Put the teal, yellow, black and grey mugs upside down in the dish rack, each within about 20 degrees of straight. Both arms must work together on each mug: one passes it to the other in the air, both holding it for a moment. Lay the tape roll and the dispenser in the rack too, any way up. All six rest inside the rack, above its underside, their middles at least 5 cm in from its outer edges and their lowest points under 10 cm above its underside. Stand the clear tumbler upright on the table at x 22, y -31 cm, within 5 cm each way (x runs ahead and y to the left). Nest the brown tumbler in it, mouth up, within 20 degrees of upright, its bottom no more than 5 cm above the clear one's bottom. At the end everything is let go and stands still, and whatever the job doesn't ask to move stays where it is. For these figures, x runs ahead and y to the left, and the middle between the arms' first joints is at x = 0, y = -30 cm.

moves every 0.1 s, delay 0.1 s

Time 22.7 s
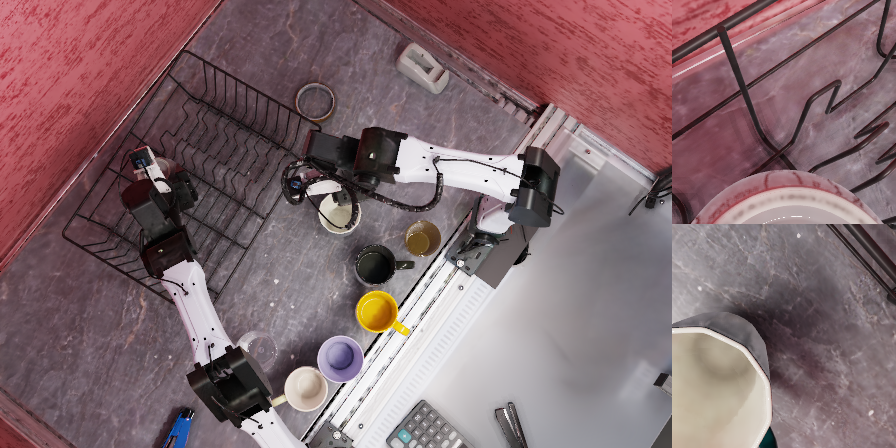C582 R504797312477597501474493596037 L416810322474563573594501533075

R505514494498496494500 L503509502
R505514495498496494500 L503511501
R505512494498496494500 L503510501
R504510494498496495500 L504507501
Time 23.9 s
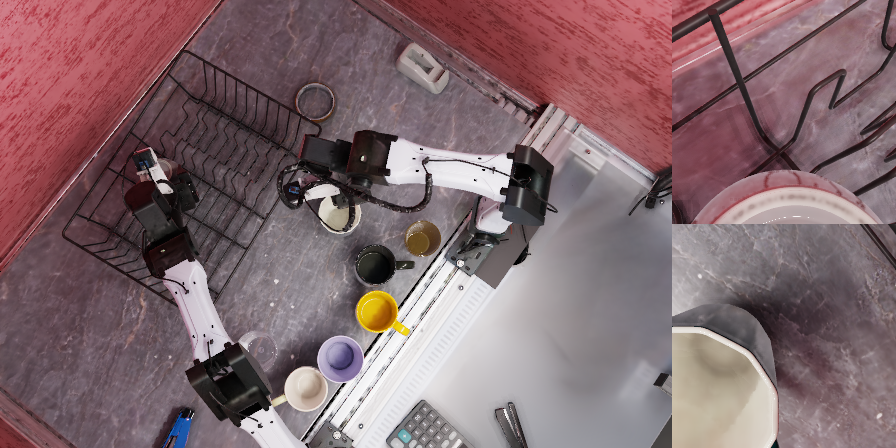C582 R504801311482598500471494595037 L416813323473562574595502532075

R502501498 L503501500
L503501500
L502501500
L502501499
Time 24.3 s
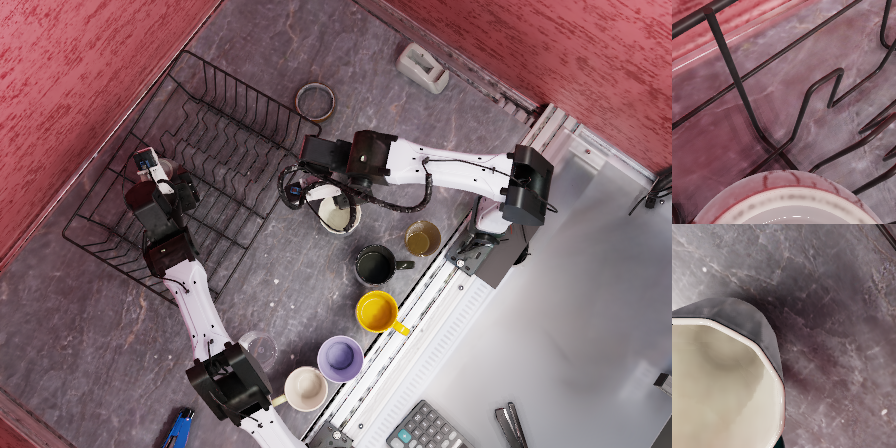C582 R505801311483599500470495595037 L417813323474562574595502532075

hold
hold
R496510498 L500503499
R493520495 L500505499
R490529496 L500506499499500500520
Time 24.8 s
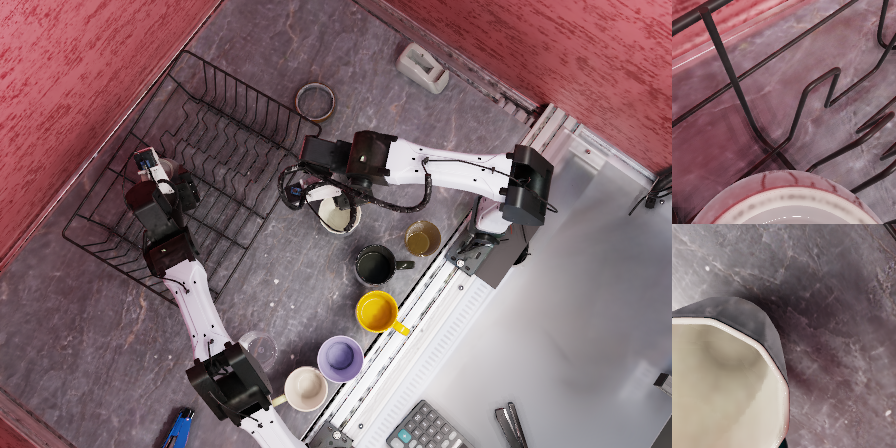C582 R505803310484599499470496595037 L417813323474562574595502531075

R487532498 L500507498499499500520
R485525501501501504500 L500507498498499500518
R484518502502501505500 L501508497
R485511502502501505500 L502497492
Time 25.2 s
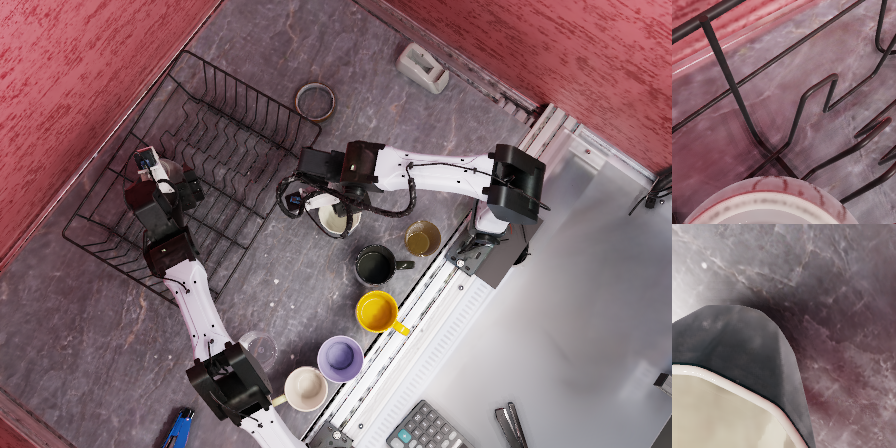C582 R505813309488599498469498595037 L417813323474561575595502531094

R487508502501501505500 L503484487
R490505502501501504500 L504471482
R492502502501501503500 L506457477
R493500502501502502500 L504458480
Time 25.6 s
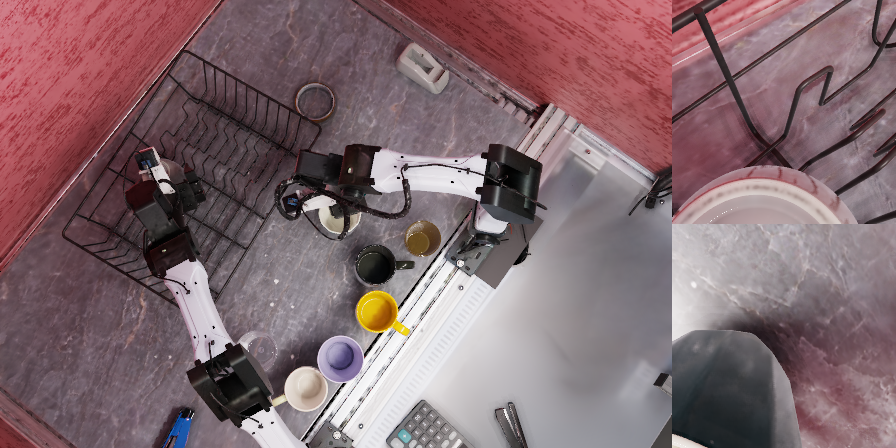C582 R503816309485599498469497595037 L418811322475563574595502531094

R494500502501502502463 L506457477499498497500
R495499501501501502463 L508462473498497493500
R494499502501501502484 L508471473497497491500
R496499501501501502493 L513473470497495485500
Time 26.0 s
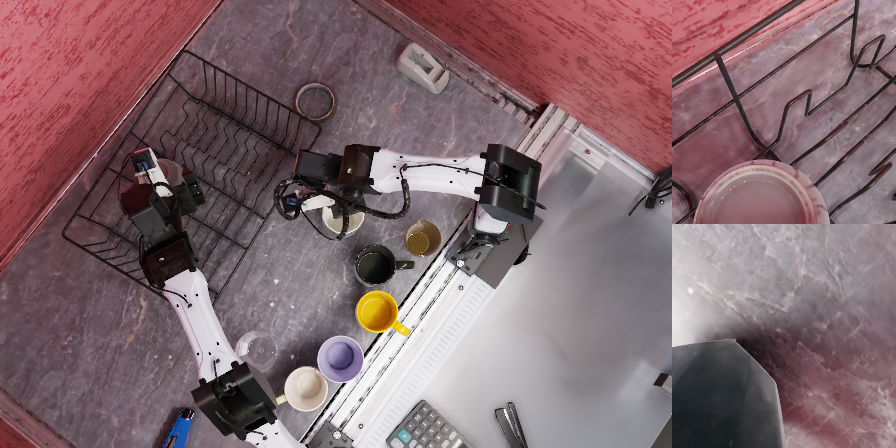C582 R503817309485599499469497595007 L421799319476562575595501530094

R496499501501501502493 L515476466498492479500
R495484501501501502493 L517479463497490474500
R495469501 L518481461497488472500
R490462498497502510493 L521486460496488470500
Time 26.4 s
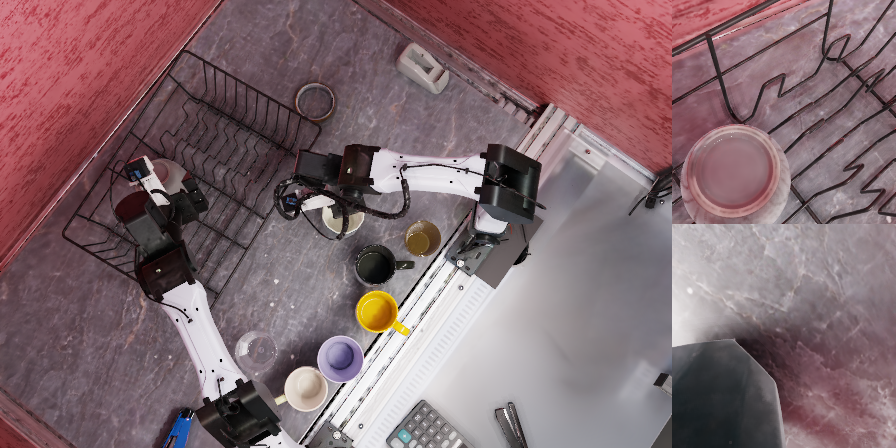C582 R503816309485599499470497595007 L425791313483565574593485534094

R484460495493502518493 L523490459495488469500
R485463490489503523493 L525493459495488468500
R484462487487502527493 L525493459494488468500
R484463484486502529493 L525492459494487467500
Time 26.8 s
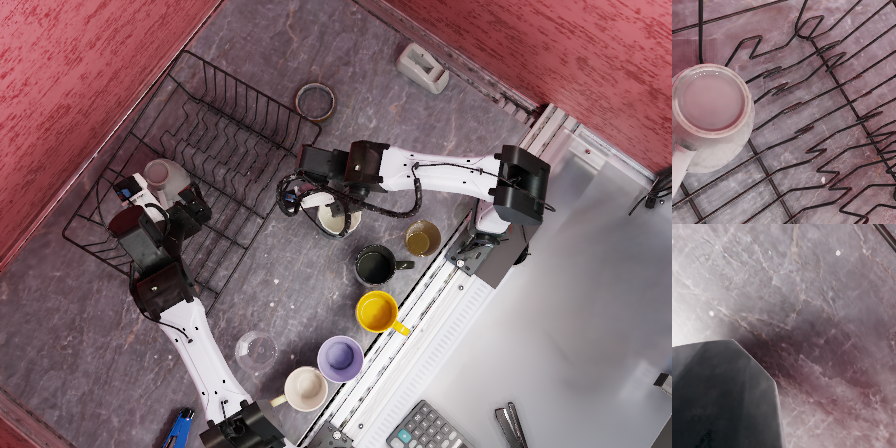C582 R500809307475597494471498596007 L431785305493568573582463543094

R482463482486501531493 L525490460494487467500
R481461479486500532493 L526490459493488467500
R479458479485500534493 L527490459493488467500
R476456478485500535493 L528490459493488467500
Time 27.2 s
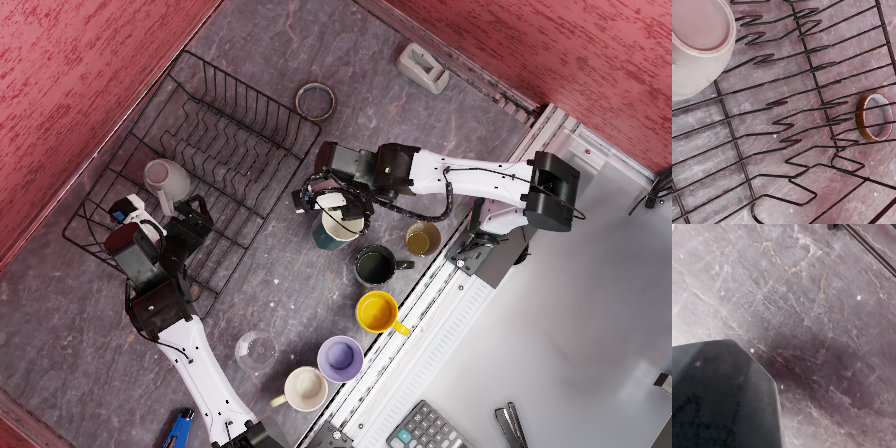C582 R500805302456588484473504596007 L437780296505569572565443551094

R475454478485499536493 L529490459492488467500
R472452478485499536493 L529489460492488467500
R470449478485498538493 L529489460492489467500
R467446480485498539493 L529490460492489466500
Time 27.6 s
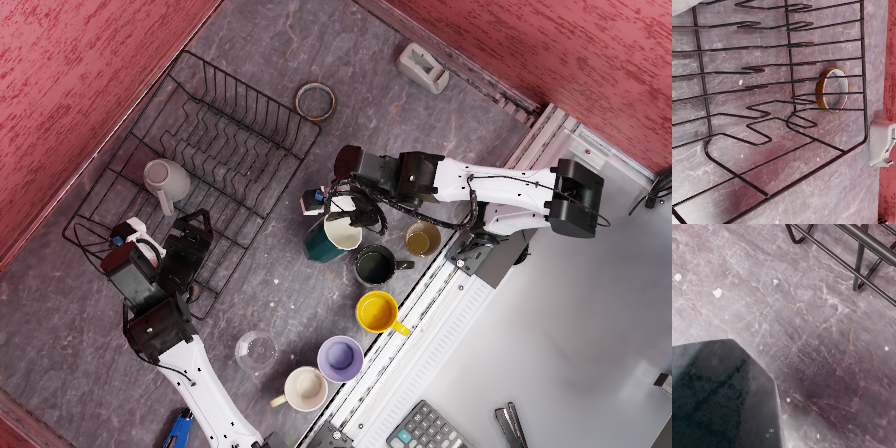C582 R499802297438574475475511596007 L443774288516568571543430557094

R465442481486498540493 L528489460492489466500
R462436484487498541493 L528488461491489466500
R460430488487499543493 L529488462491489466500
R468433491491498537493 L523494470492492473500
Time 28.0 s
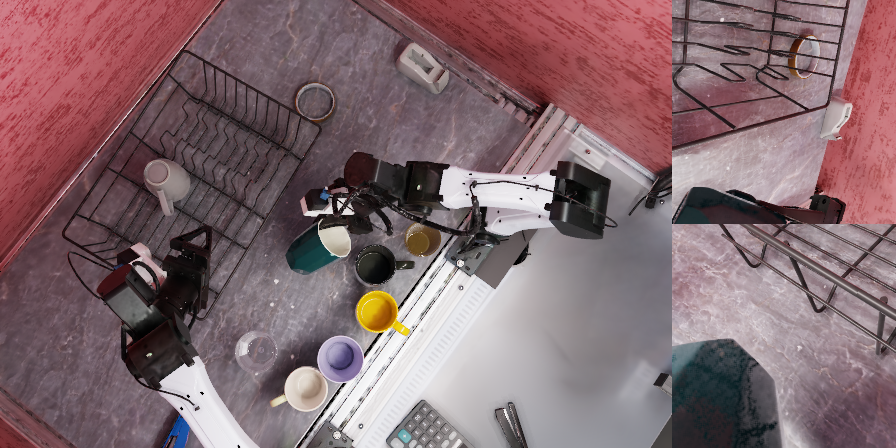C582 R493800293423556469474518595007 L449769280526564572518423562094

R469431494492498538493 L523495470491492472500
R470432496492499537493 L523494470491492472500
R475439496494498533493 L520498473491493475500
R479438498495499533493 L520496473492494476500
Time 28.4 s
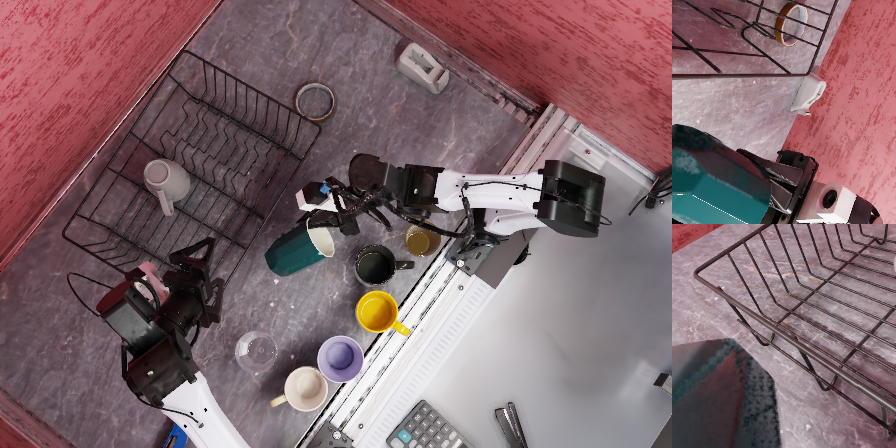C582 R485794292413536467473521594007 L454765274534560572498424564094

R483435498495499534493 L519496476493494477500
R485435499496499533493 L518497476492494477500
R488438499497499531493 L517498478492495479500
R491439499498499529493 L517501484493496482500
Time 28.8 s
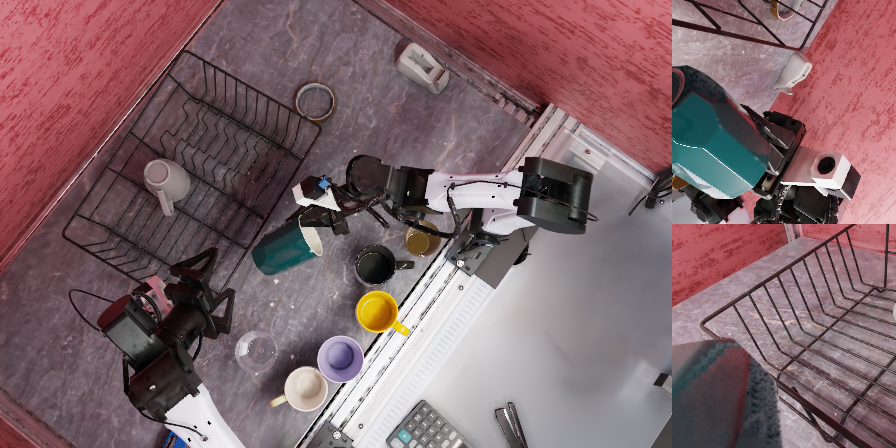C582 R481790292408522466471523593007 L457762270539556573484426565094

R494441500498499528493 L517506488493497483500
R496444500498499527493 L516508491493497485500
R497446500499499527493 L515506494494497486500
R498446501499500526493 L515505495495497487500
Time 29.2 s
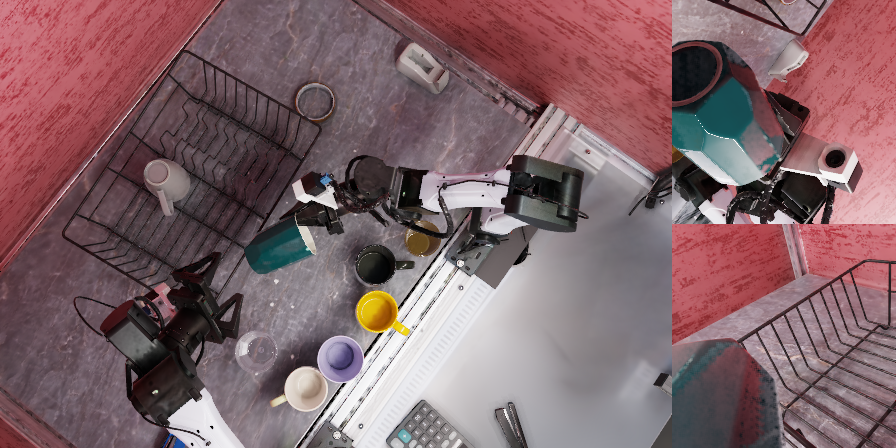C582 R479786292407511466469524592007 L459762268542554573475430567094

R499447502500500525493 L515504495495498489500
R501449502500500523493 L513503494496499491500
R502453502501500520493 L510503493496499492500
R503457501501500518493 L509504492496499493500
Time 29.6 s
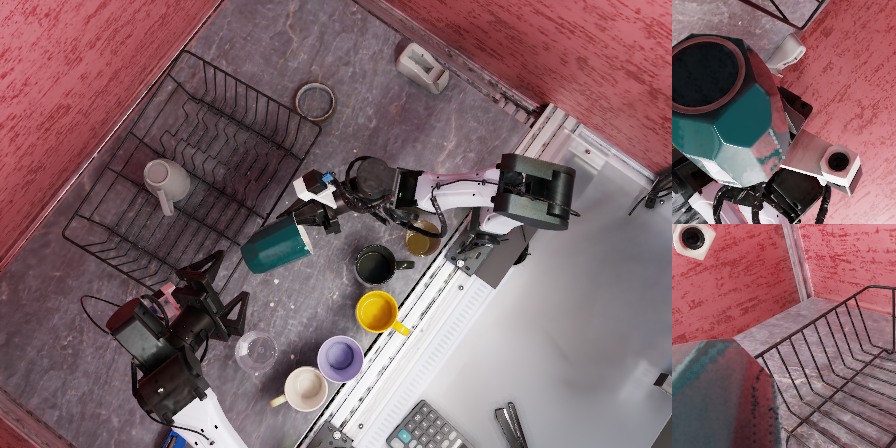C582 R478783292406504465467523592007 L461763269543553573471431567094

R503459501502500517493 L508504492496499493500
R503460502502501517493 L508504492496500493500
R502462501502501516493 L508504492496500494500
R502465501502500514493 L507504492496500494500
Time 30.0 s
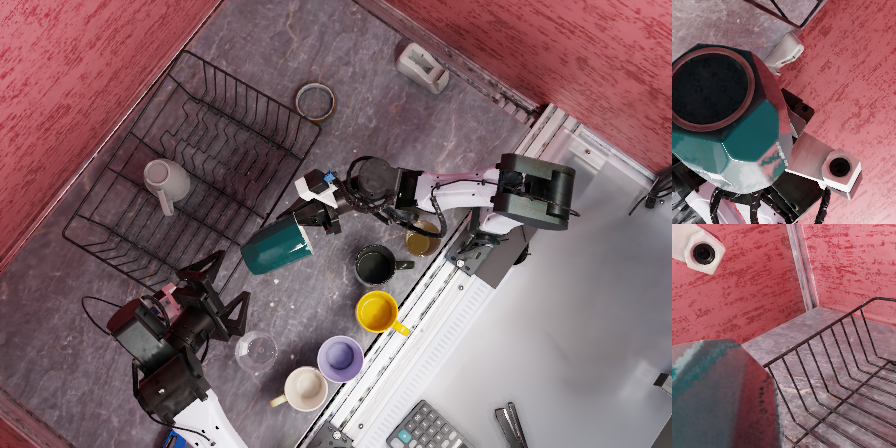C582 R478781292407500464465522591007 L462763269544552573469432567094

R502470501502501512493 L506504493496500495500
R502475501502501510493 L504502495497500497500
R501479501501501508493 L502502497
R500487501501501505493
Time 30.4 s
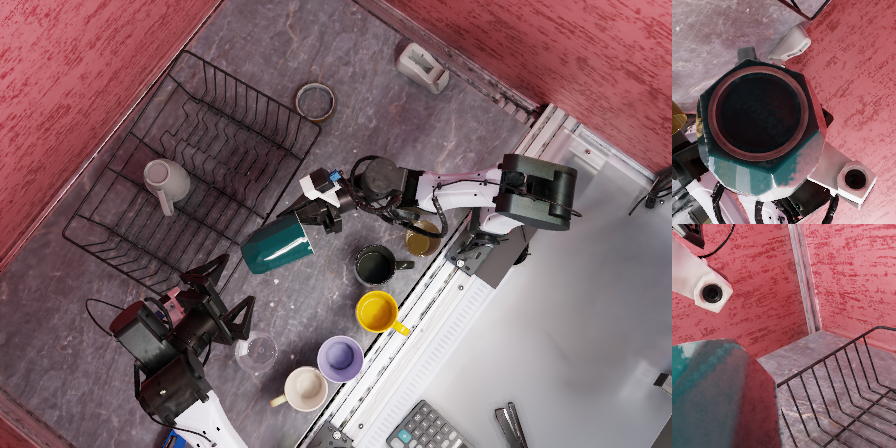C582 R478775291407492464463518591007 L463763267546552572467435569094

R499493502
R498498502
R498499502
R498500502
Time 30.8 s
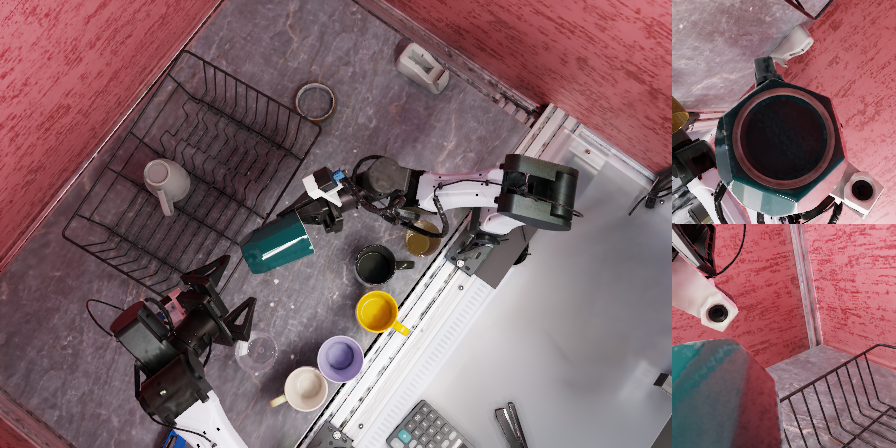C582 R478772291407489464463516591007 L464763267546553571466436569094

R499501502
R499502501
R499503501
R499503501
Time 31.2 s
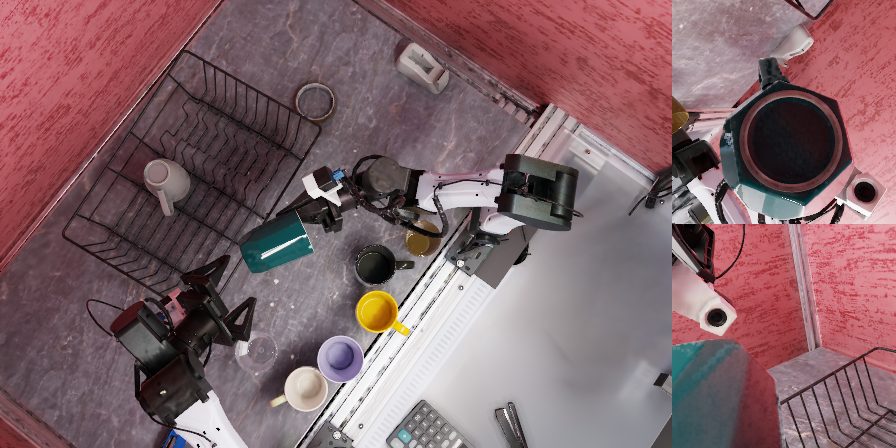C582 R478772292407489465463516592007 L464763267546553571466436569094

R500503500
R500503500
R500503500
R500503500
R500502500
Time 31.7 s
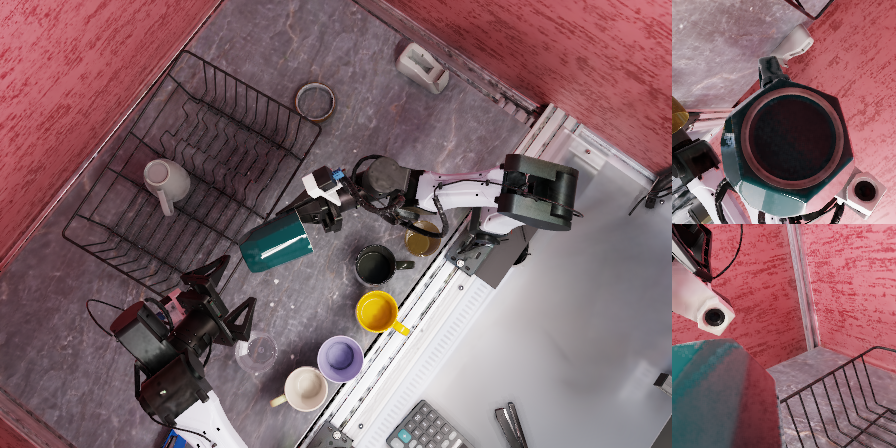C582 R478772292407489465464517592007 L464763267546553571466436569094

hold
hold
hold
hold
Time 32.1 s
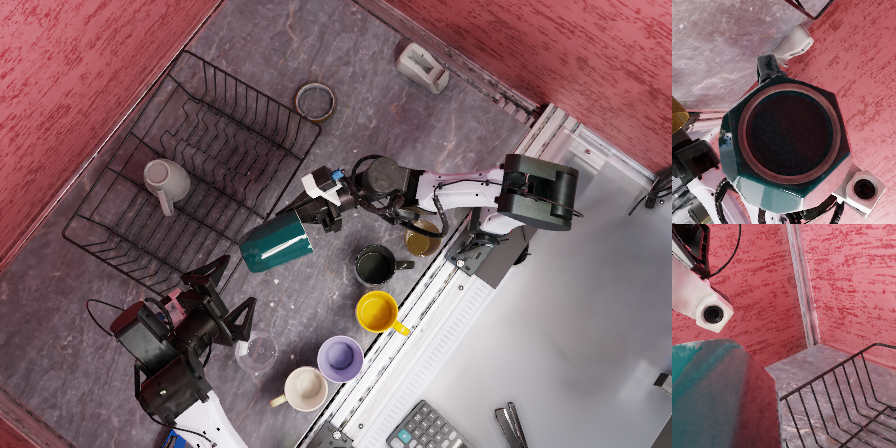C582 R478772292407490465464517592007 L464763267546553571466436569094

hold
L507505511
L514510521
L518514527
L513513528
L506510526501497502500
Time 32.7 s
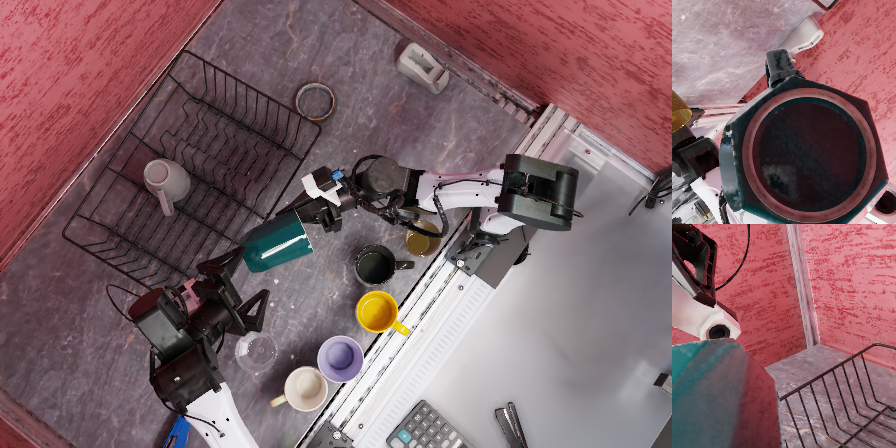C582 R478772292407490465464517592007 L470767272549553569468437571094

L502508523501496502500
L499506517501496502500
L498508515500497502500
L498508514500497501500
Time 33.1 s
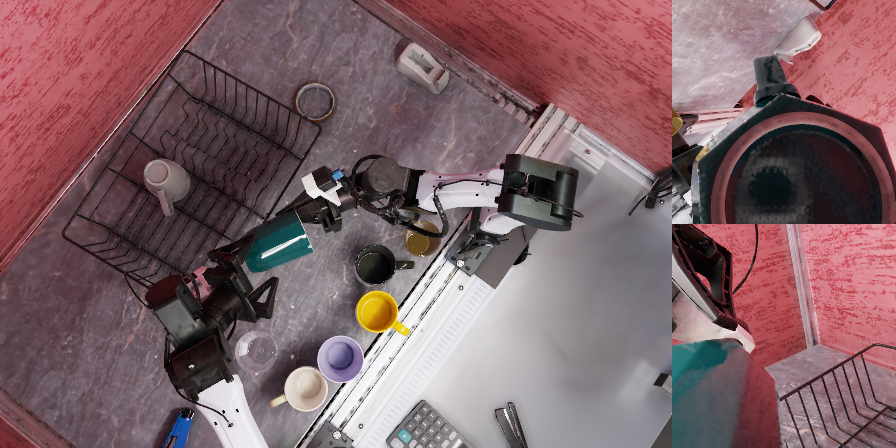C582 R478772292407490465464517592007 L473769276548552570468436570094

L500508515
L501510514
L499509513
L498510513
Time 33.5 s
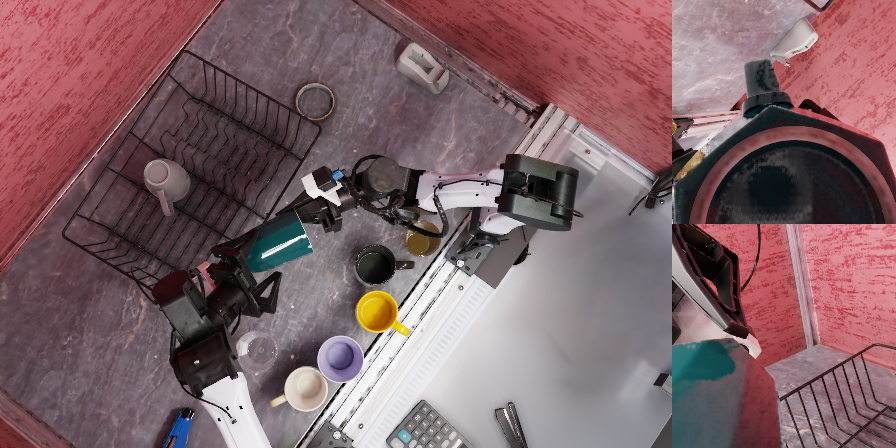C582 R478772292407490465464517592007 L474770278548552571468435569094

L498511514
L499512513
L498511511
L497510509
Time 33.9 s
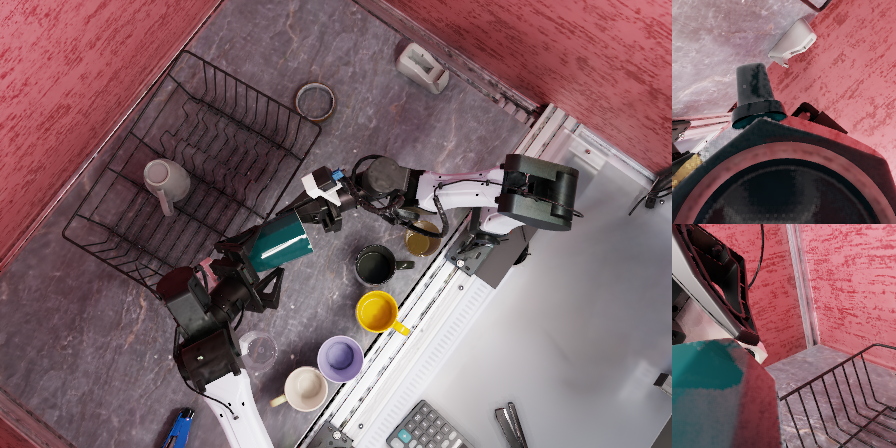C582 R478772292407490465464517592007 L475771280548552571468435569094

L496509508
L496509507
L496509507
L496508507
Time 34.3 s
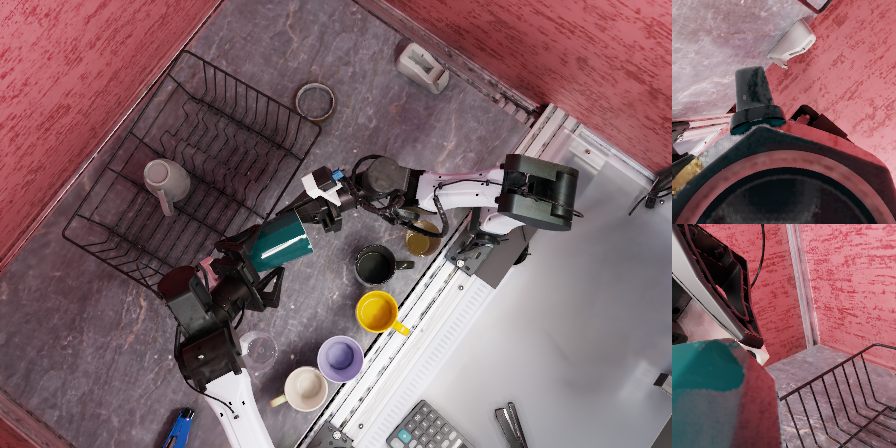C582 R478772292407490465464517592007 L475771281547552571468435569094

L497507506498499501460
L498504504499499501460
L499499502500499501460
L499499501500499501460
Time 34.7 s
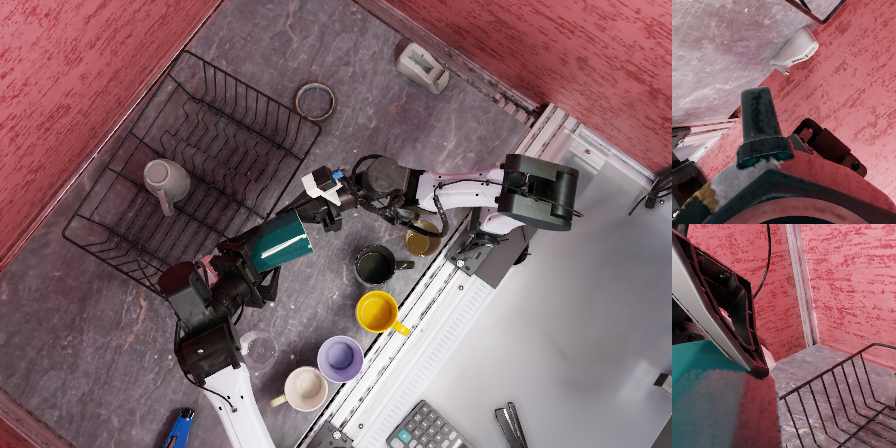C582 R478772292407490465464517592007 L474773282547553571467436569077

L499499501500499501460
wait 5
R500501500500500500531 L486500496500500502490
R500502500500500500531 L473502491500500504490
R513502507500500499522 L464504494500501511490
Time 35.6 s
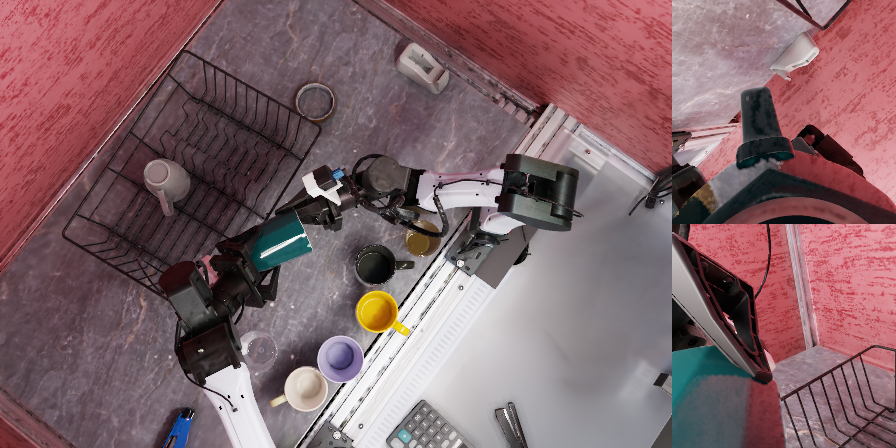C582 R478771292407488465464515592025 L473775282545555570467437570077

R525509513499500496500 L461498497502503519490
R524511511499499495500 L476495498503505517490
R522523505499499488500 L478497499502506519490
R517541500498498479500 L475495500502506521490
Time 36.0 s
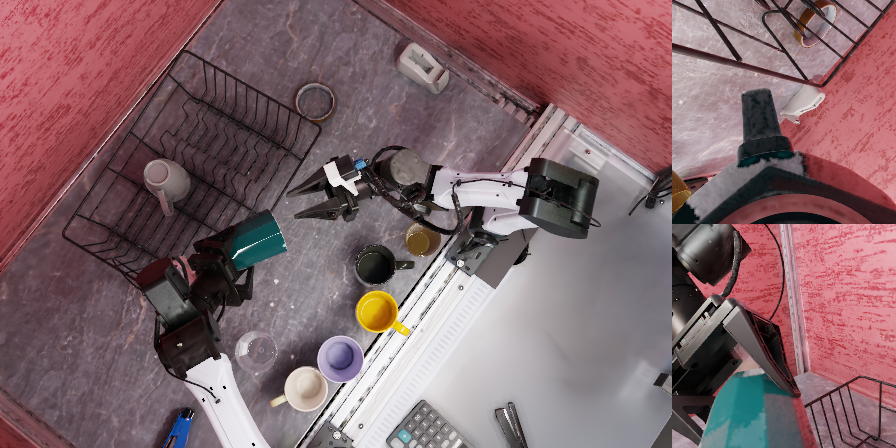C582 R485763296408481467465510593037 L462778282535564569475435572077

R512556497497500469500 L464490503503505525490
R505565494498502463500 L458488503504504528490
R501572491499503458500 L454488501503504529490
R500572491501505456500 L453488501502504529490
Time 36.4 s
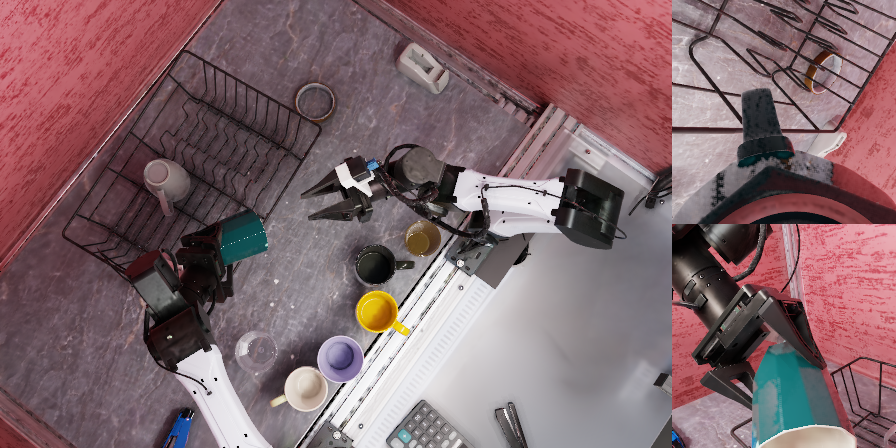C582 R490765295406491467467513593037 L452780284521572566492433574077

R506567493503506456500 L452488502501504530490
R511565494505507457500 L450488502501504530490
R518566495506506456500 L450488501500504530490
R523567495507506456500 L448486502500505531490
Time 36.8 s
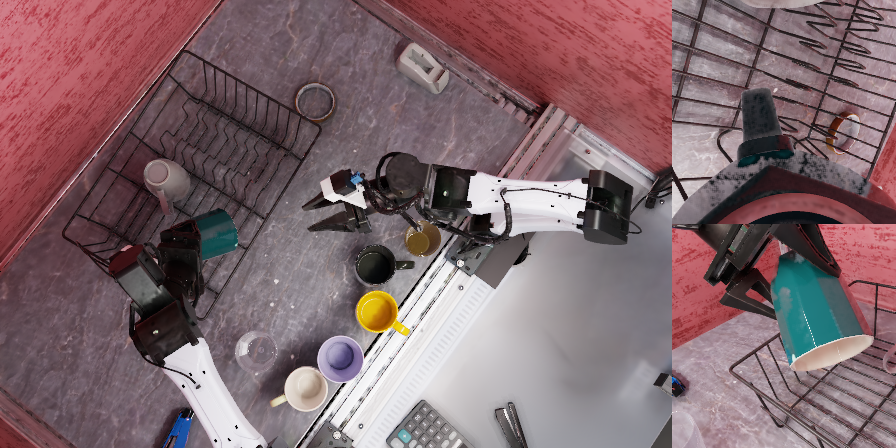C582 R491772291406518472475518595037 L438781285502577564511437577077

R528564495508505456500 L448486503499505531490
R533561495508504457500 L448486504498505532490
R537557495509504458500 L449487506497505532490
R540556496509503457500 L449487508497506533490
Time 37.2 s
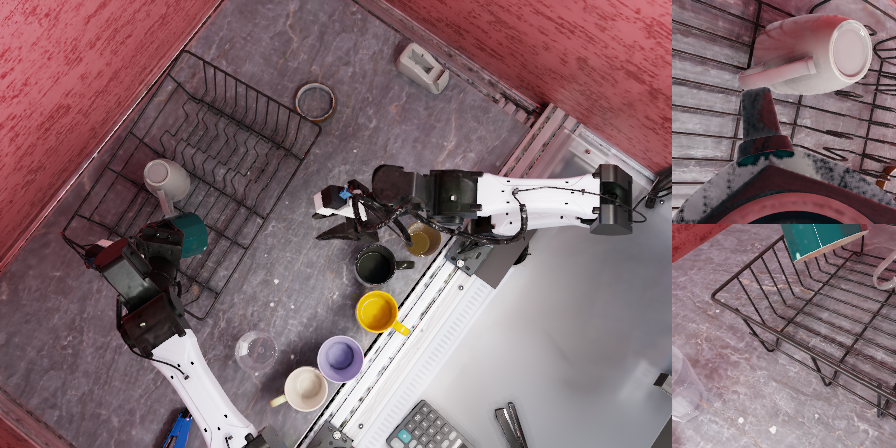C582 R495779288413545478485518597037 L425783285483580558528448581077

R543555496510503457500 L450488511496506533490
R545555498510503456500 L451489513496507533490
R549552498510503456500 L454491516495507533490
R551549499510503457500 L459493519494508532490
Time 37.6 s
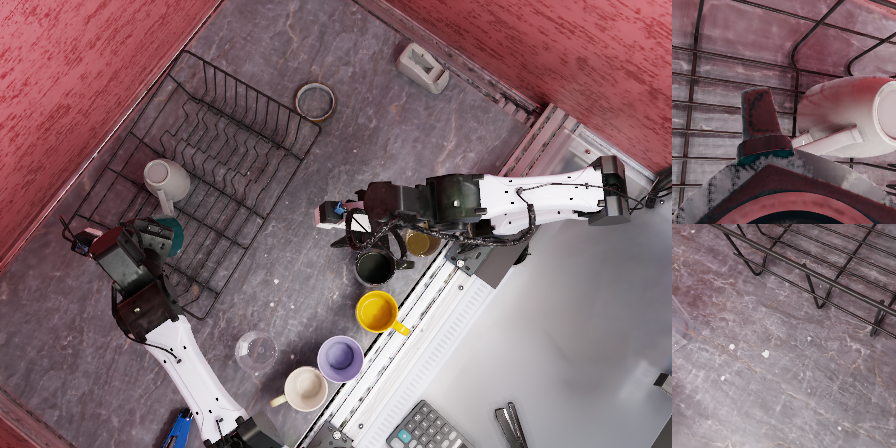C582 R502784286428568484491513599037 L414788287467580550544466583077

R553545500511503457500 L465497522492509531490
R555542501512503457500 L471500526492510531490
R554538502512503460500 L479506525494510526490
R552535504512503463500 L483510521497508522490
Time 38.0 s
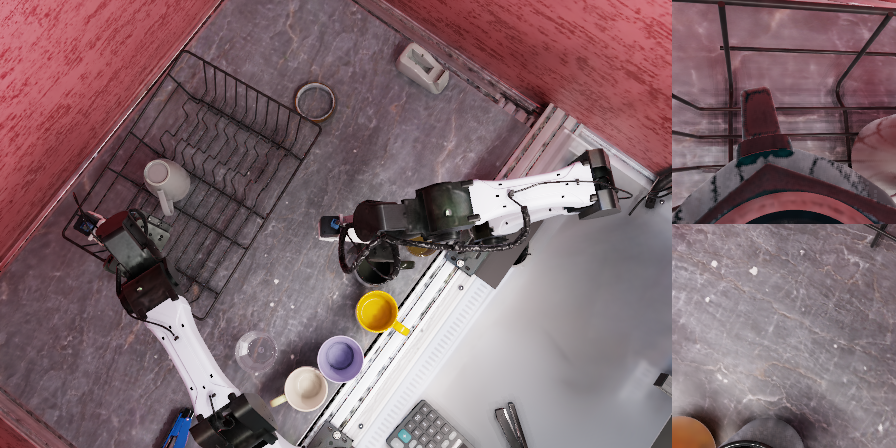C582 R510789283448585492495507600037 L407797291453578542556489582077

R549531506511502466500 L484513515499505518490
R542527507509502471500 L485507510500503514490
R536528507508502475500 L485504509503502511490
R532530507507501478500 L486499508505502509490
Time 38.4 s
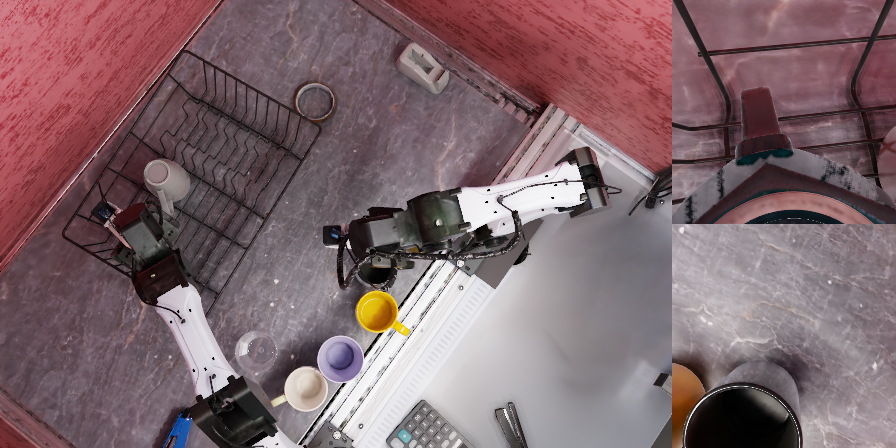C582 R517793283463593498497501600037 L406807294448576540562501579077

R529531506506501480500 L487498507506501508490
R528532506506500480500 L488497507506501507490
R529533506506500480500 L488495507506501507490
R528533506505500480500 L489494507505501507490
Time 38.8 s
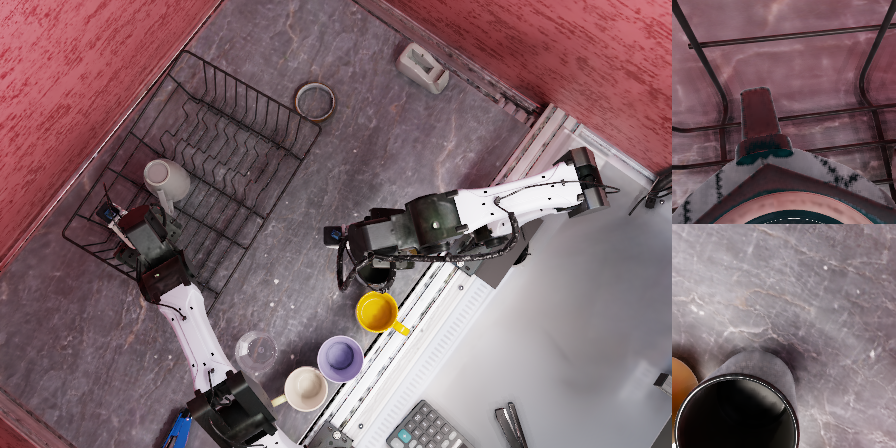C582 R518795283466594500498499600037 L405812295447574540562502578077

R527532506505500481500 L489494506505501506490
R526531505505500481500 L490495505504501506490
R526530505505500482500 L490498505504501505490
R526529505505500482500 L491499503503501505490
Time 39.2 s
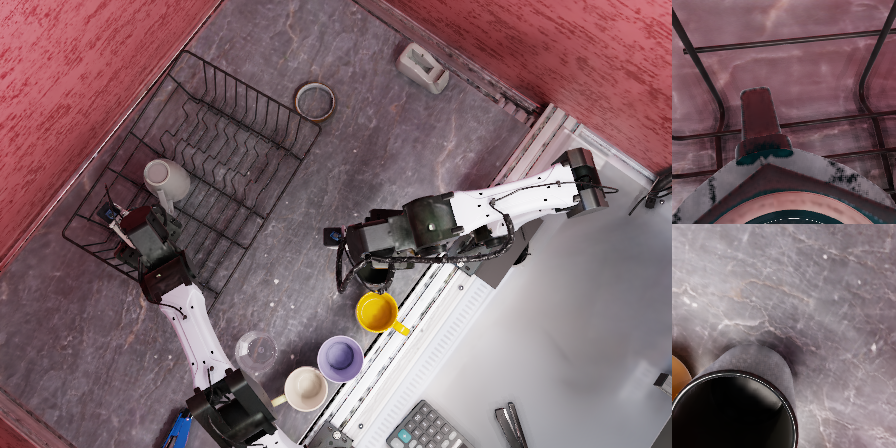C582 R518797283469595501498499600037 L405813296445573542562501578077

R526528505505499482500 L492499503502501504490
R526526505505499483500 L493499501502501504490
R526525505505499483500 L493499501501501503490
R526525505505499483500 L493499501501501503490
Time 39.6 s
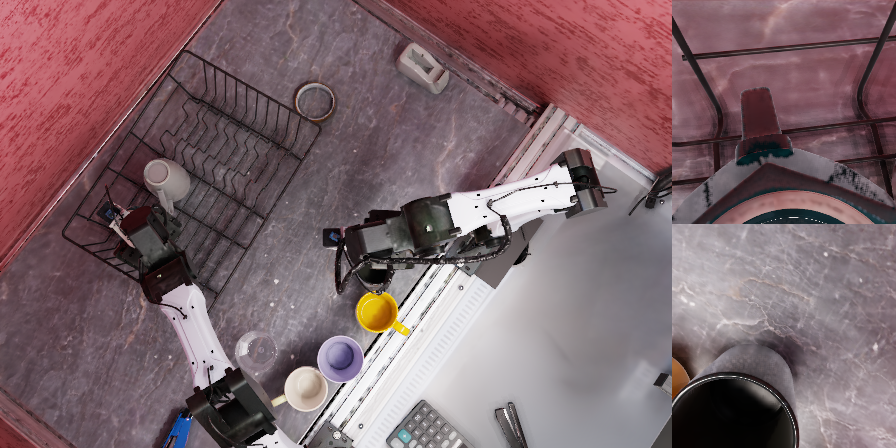C582 R518798283470595501498498600037 L404813296445571543562501578077

R526524506505499483500 L494499500501501503490
R526524506505500483500 L494499500501501503490
R525521506504500484500 L494499500
R521513505503500488500 L496499499
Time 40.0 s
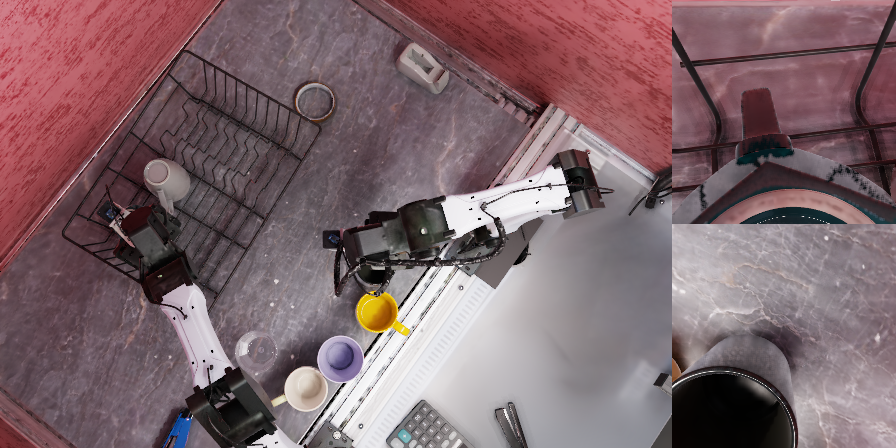C582 R520802284475597503498497600037 L404813297444570544562501578077

R517506504502500492500 L497499499
R512503503501500494500 L498499499
R508502502501500496500 L498499499
R504501501 L498500499
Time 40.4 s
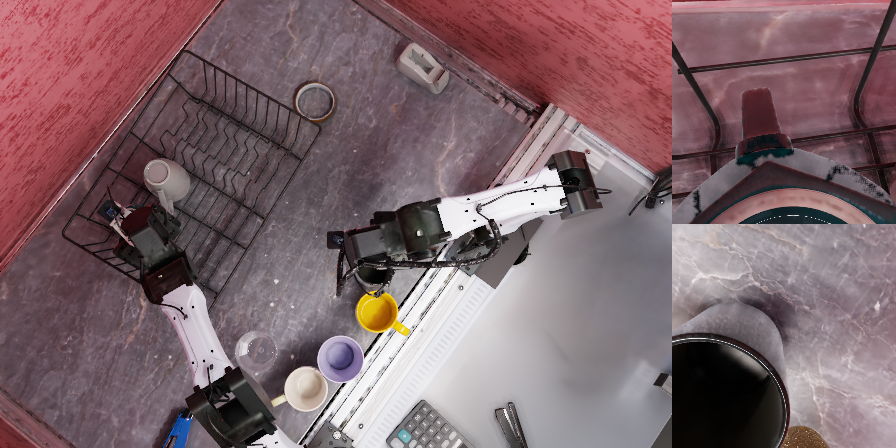C582 R524804285483598505498495600037 L404813297443569545563502577077

L499500499
hold
hold
hold
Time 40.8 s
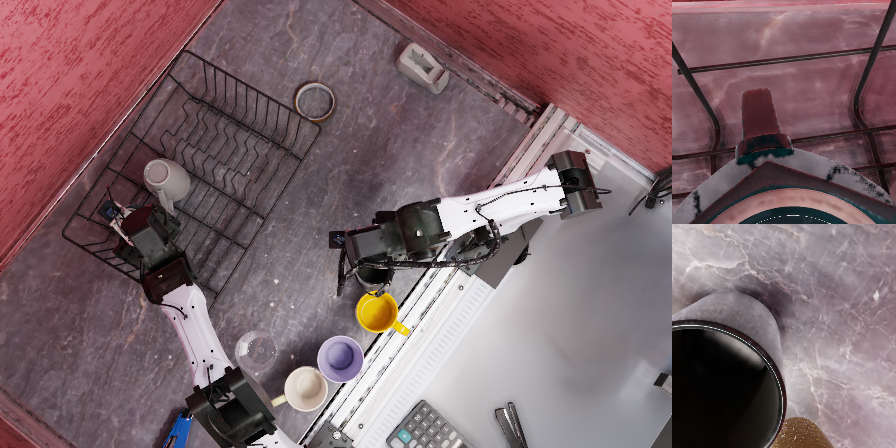C582 R525804285485599505497494600037 L404813297443569545563502577077

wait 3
R497511498 L499501499499500500518
R494522497 L500502498499500499518
R493533497 L500501499499500499517
R489536498 L502502499
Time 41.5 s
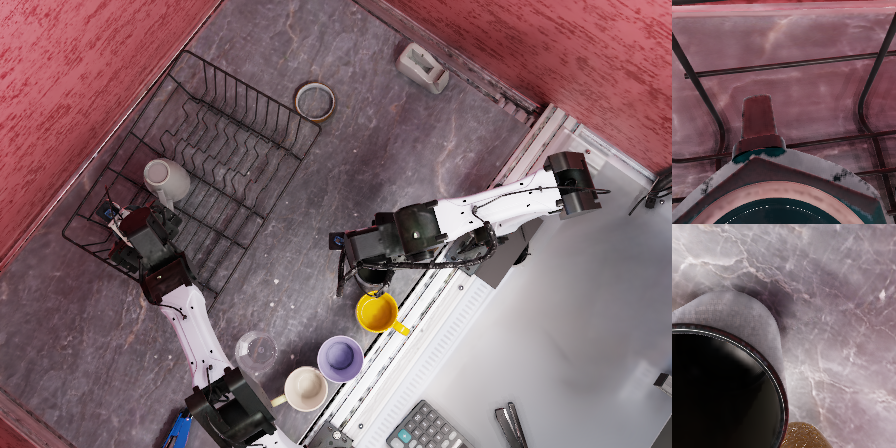C582 R526809285486599506497494600037 L402812297443569545563502578094

R487529498499500504500 L507493498
R486522498498500505500 L510483497
R486514498498500505500 L513473494
R488510499498500505500 L515462493
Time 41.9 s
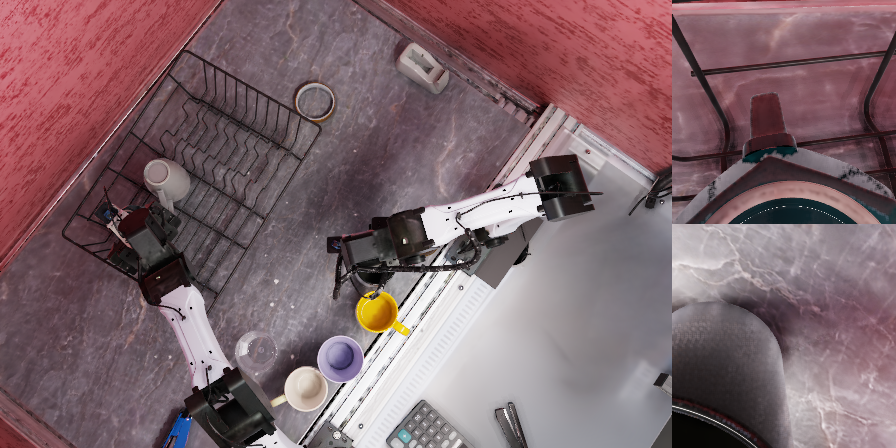C582 R525818285487599506497494600037 L402813296443570543562503578094

R491506499499500504500 L516447492
R494503499 L517436491
R495501500499500502463 L522437489503500497500
R497501500499500501463 L527444487504500492500
